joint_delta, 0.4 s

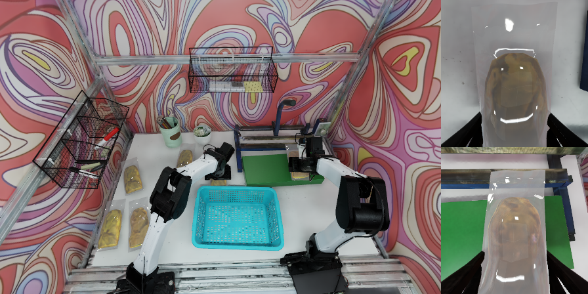R joints -11 89 53 -21 -1 -3, 376 -375 93, 55 -9 -83, -15 -99 1, 77. L joints -40 134 106 -45 -11 -31, 417 -2 22, 33 -3 -94, -12 -99 0, 73. Camera -142 52 880, 65 -8 -75, -13 -99 -1

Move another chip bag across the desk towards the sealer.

R405511481595413412459 L500502499505503502459
